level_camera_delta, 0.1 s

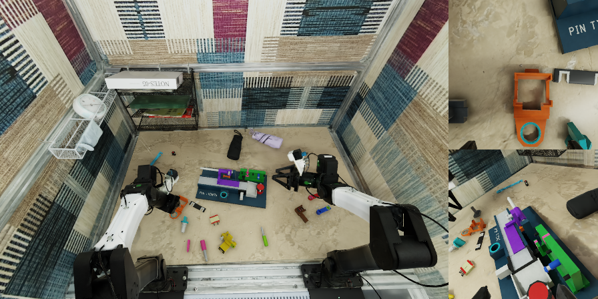R 204 702 443, -89 27 37, 46 40 79, 52. L -225 768 362, 19 92 35, 91 -3 -41, 67. Camera 863, -1 78 63, 100 1 0

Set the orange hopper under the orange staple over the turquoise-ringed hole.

R500506494499496501501 L500510491495499505501
